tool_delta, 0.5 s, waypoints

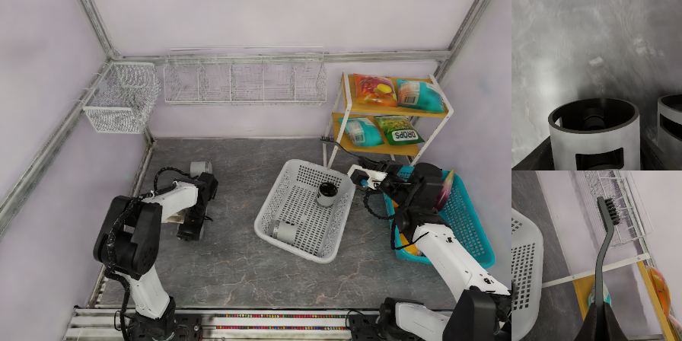R 301 576 502, -43 13 89, 33 -90 29, 8. L -236 816 409, -31 95 3, 9 0 100, 68. Camera 852, -1 78 63, 100 2 0

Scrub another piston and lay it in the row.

R500500500500500500492 L499500501501499500509
